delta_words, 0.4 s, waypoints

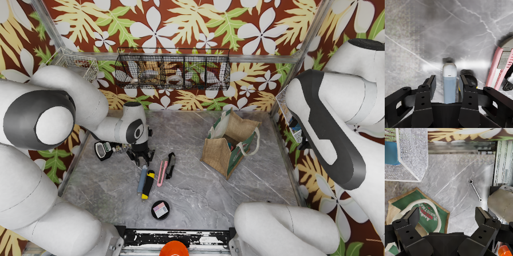R 356 506 378, 2 100 4, -1 4 -100, 85. L -242 834 452, -1 95 -30, 100 0 -5, 36. Camera 887, 0 77 63, 100 -1 0

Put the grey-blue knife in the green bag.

R right 0 L down 29 open 1
